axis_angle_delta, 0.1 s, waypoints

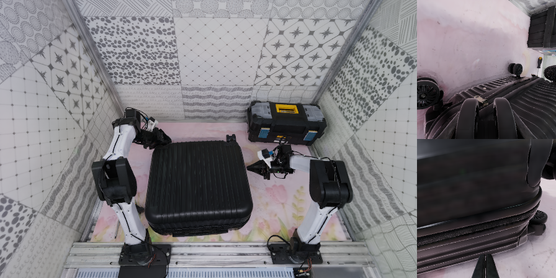R 341 -150 104, 8 97 -22, 98 -11 -14, 0. L 447 259 172, 29 -62 -73, 4 -75 66, 45. Camera -106 62 887, 62 -1 -78, -1 -100 1

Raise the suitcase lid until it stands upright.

right position: 0.7 -0.1 0.0; rotation: -0.14 -0.95 0.28 1.0
left position: 0.0 0.3 -0.5; rotation: 0.97 0.18 -0.17 5.2; gripper: 0.0
